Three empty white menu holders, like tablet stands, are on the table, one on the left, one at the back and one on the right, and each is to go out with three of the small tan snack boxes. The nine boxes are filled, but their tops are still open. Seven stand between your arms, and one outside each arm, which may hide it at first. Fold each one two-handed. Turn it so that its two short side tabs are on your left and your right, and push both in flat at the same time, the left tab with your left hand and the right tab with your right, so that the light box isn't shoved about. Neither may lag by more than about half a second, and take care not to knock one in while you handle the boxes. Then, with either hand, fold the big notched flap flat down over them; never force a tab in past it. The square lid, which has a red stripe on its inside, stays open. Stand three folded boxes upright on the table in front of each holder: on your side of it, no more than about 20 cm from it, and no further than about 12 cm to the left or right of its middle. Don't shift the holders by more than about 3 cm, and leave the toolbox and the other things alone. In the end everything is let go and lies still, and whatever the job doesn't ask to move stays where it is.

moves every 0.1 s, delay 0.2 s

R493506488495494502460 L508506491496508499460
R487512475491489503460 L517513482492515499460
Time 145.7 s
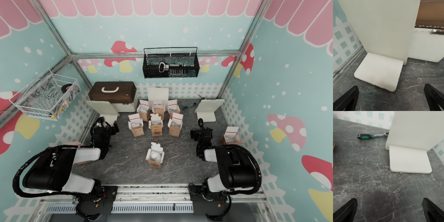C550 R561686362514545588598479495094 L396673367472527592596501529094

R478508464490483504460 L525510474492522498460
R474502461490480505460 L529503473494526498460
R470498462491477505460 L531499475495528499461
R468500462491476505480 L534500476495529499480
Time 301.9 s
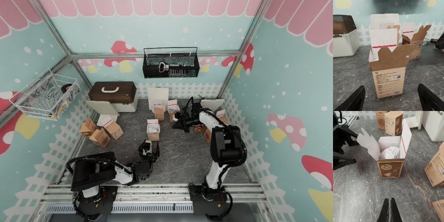C550 R509668352414551499501502600002 L476671331516506599599502484065

R484508502 L496527484486529512461
R483508502 L496530486486529513481
R484507502 L497530487486531513500
R485506502 L499530487486532514500
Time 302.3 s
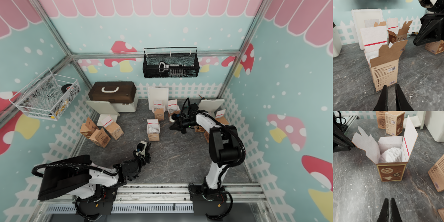C550 R504671352414551499500503600002 L472670326540514590591501459006

R486506503 L501522492488534513500
R487506503 L505515495489535512500
R487506503 L502520497488536513500
R487506502 L501523496487538513500
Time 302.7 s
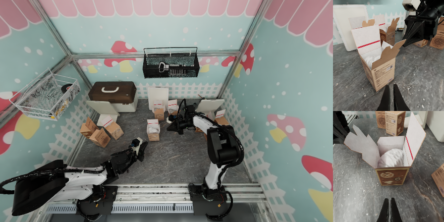C550 R500673352414551499500503600002 L469668328560519577579500439003

R489504502 L498527496485538513500
R490503502 L496528494484539513500
R491502503 L495528493483539512500
R492501503501500499500 L492528493482538511500
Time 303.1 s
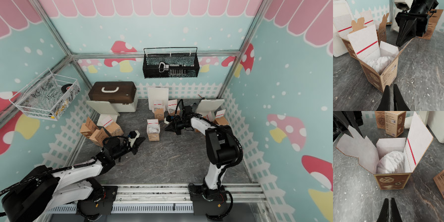C550 R497674352414551499501502600002 L464668335576528558560502420003

R492501502 L491525492482536510500
R492501502500500500500 L490522492482534508500
R493501503 L491518495483532507500
R494502502 L492516496484528505500
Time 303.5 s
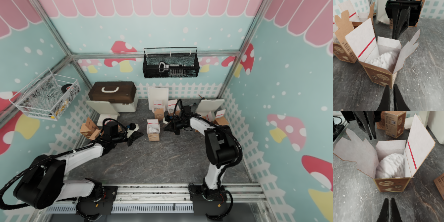C550 R495674352414551499500502600002 L460669342586539533535502406003

R495501502 L494516489485522503500
R496501502 L499517485487517503500
R496501501 L502517485488512502500
R497501501 L504515492490509502500
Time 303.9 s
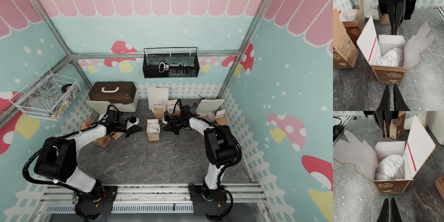C550 R494674352414551499501502600002 L458669349588546512513502401003

R497502501 L504513495491507502500
R499502501 L504512495491506501500
L504512495490505501500
L504513494490504501500
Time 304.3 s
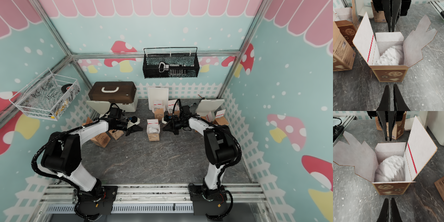C550 R493674352414551499500502600002 L458670351588548507506505400003

L504514495490504502500
L505514494490504502500
L504513493489504502500
L503514489488503502500
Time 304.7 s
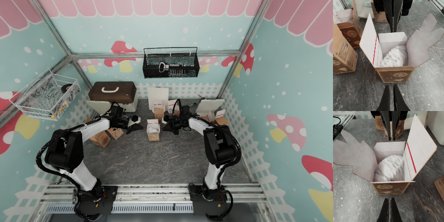C550 R493674353414551500501502600002 L459670354587548506503508400003

L502514488488502502500
L502515487487502501500
L501515487487502501500
L501515487487502501500
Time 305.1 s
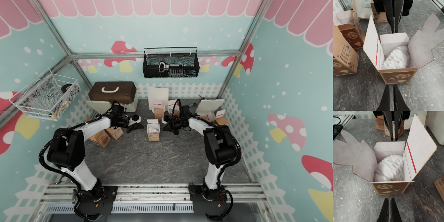C550 R493675353414551500501502600002 L460670355587549505501509400003

L501512487489501501500
L501506489491501501500
L501502492494501500500
L500501495496500500500
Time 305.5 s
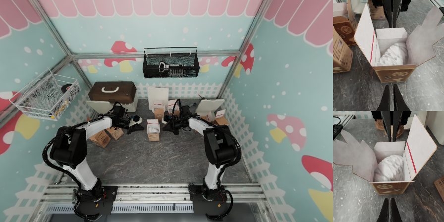C550 R493675353414551500501502600002 L460673353587550501500502400003

L500500497
hold
hold
hold
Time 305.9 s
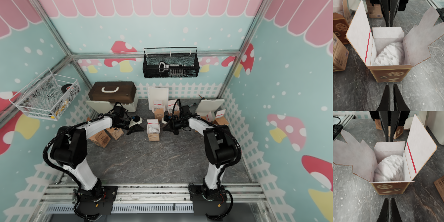C550 R493675353414551500501502600002 L460674352586551499500498400003

hold
R495496502500498500500 L503501500500497500500
R491492505501496500500 L506502501500494500500
R487488507501497500500 L510496504502495500500
R485484507502498500500 L511484509505496501500
R487483503 L511474513508496501500
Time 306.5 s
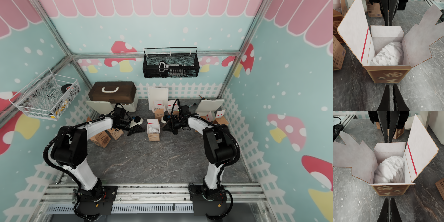C550 R492674353414552498499503600002 L461676351587550498501494400003

R489481501 L510470513508497501500
R494489500 L507477509506498500500
R497496499499500500500 L504487504503499500500
R499497500 L500493502
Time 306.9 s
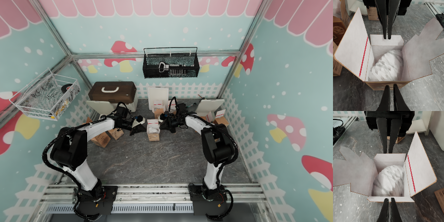C550 R488671353415552496497502600002 L465672351587550499502495400003

R499497501 L499494502
R493493505502501501500 L505490506504498501500
R486489509504502502500 L511487510506498500500
R482489509505501502500 L516487511507498500500
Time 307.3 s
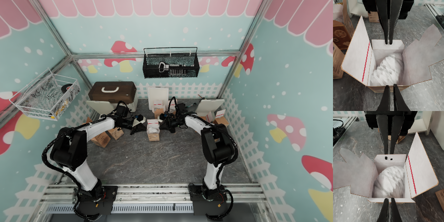C550 R487671353415552496497503600002 L466671351587549499502495400003

R480490508505501502500 L518488512507498500500
R485500505502500501500 L514498510506498501500
R490509503 L509508507504498501500
R496519499498501499500 L502520503501498502500
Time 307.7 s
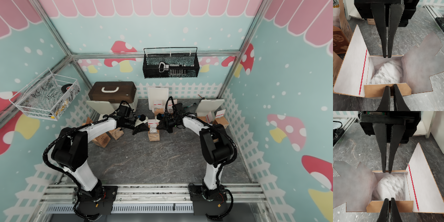C550 R483671353414551497497501600002 L470670351587549499501495400003

R500526496496501498500 L497530499498497504500
R501506498497501499500 L497513500498498504500
R501489499498500498500 L497493502499498504500
R509483500498500499500 L489487502499499503500
